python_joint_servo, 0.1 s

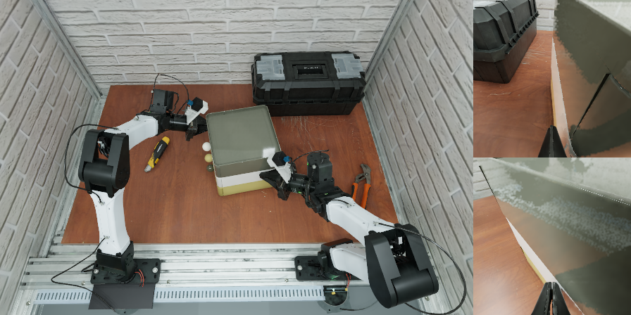R joints 15 66 20 16 -46 -19, 253 -119 128, 41 84 -35, 88 -46 -8, 0. L joints -12 123 86 -12 63 44, 450 52 127, 9 -94 -34, -99 -11 4, 0. Camera -141 -39 908, 51 1 -86, -1 -100 -2
right.servo_j([0.254, 1.147, 0.346, 0.273, -0.802, -0.327])
right.gripper.move(0.000)
left.servo_j([-0.214, 2.155, 1.508, -0.214, 1.107, 0.767])
left.gripper.move(0.000)

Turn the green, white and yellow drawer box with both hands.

right.servo_j([0.168, 1.285, 0.458, 0.351, -0.802, -0.347])
left.servo_j([-0.166, 2.040, 1.409, -0.312, 1.164, 0.887])
